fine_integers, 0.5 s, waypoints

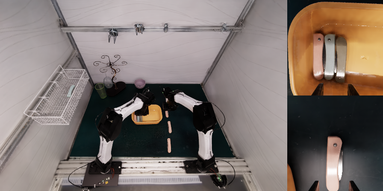R 407 -143 53, 16 0 -99, 0 -100 0, 38. L 347 85 93, 23 11 -97, 10 -99 -9, 32. Camera -124 68 879, 64 -1 -77, -1 -100 0
40694,-14273,5268,31299,-59,2533,3752,34691,8526,9310,-30173,-1374,-3612,3209

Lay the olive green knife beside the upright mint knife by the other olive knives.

40697,-14235,5069,31318,-45,2527,3690,35846,7661,3879,-29924,-1452,-3590,3152
